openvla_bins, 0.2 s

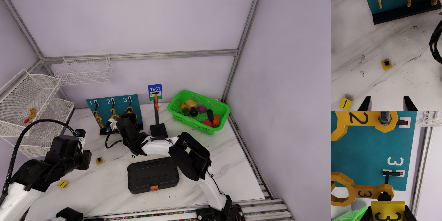R -187 11 817, -16 -66 73, -5 -74 -68, 31. L -346 191 668, -7 7 100, 99 12 6, 33. Camera 822, -1 -70 -72

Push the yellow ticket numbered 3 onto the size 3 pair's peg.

128 128 128 127 128 128 0 128 128 128 128 128 128 95
